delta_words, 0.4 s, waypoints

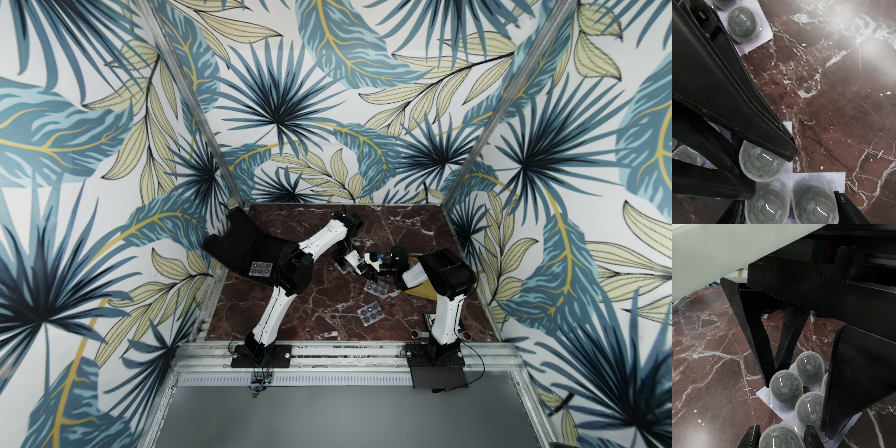R 101 822 408, -98 17 8, 8 2 100, 24. L 64 818 425, 15 97 -21, -77 -2 -63, 50. Camera 900, 1 78 62, 100 -2 0

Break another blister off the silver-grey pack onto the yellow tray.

R close 7 L close 3
